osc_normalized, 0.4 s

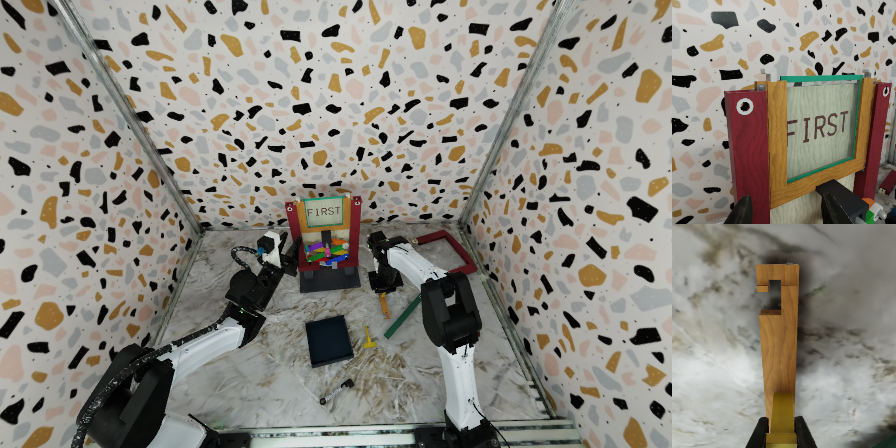R 406 -180 38, 0 -1 -100, 10 -100 1, 15. L 426 96 312, 88 -42 21, -43 -90 2, 40. Camera -43 -27 865, 68 0 -73, -2 -100 -2

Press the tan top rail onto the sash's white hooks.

[-0.002, -0.004, -0.005, 0.000, 0.000, 0.000, 1.00, 0.000, 0.000, 0.000, 0.000, 0.000, 0.000, 0.15]
